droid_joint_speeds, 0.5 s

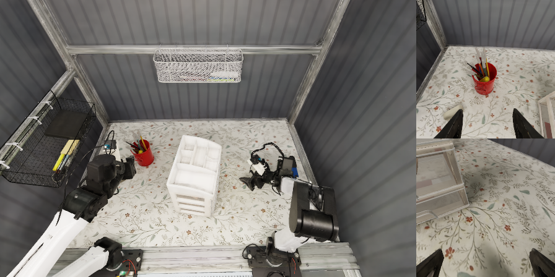R joints -14 89 34 3 -52 -46, 336 -245 76, 54 69 -48, 78 -62 0, 97. L joints -22 48 49 -29 -23 -12, 295 260 265, 89 7 -46, 7 -100 0, 58. Camera -118 -56 886, 63 -1 -77, -2 -100 -1

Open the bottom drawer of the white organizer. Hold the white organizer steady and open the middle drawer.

[0.07, 0.04, 0.00, -0.21, -0.12, -0.32, 0.00, -0.53, 0.25, 0.55, -0.67, -0.27, -0.42, 0.48]
